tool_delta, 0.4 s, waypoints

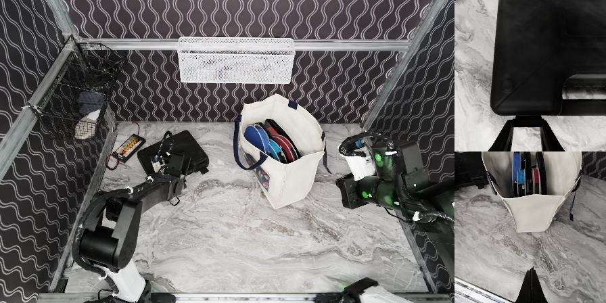R 284 556 343, -22 76 61, 94 0 34, 0. L -215 831 503, -34 79 51, 84 1 54, 30. Camera 888, 1 78 62, 100 -1 0

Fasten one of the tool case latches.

R500500500500500500501 L507499503500463499490
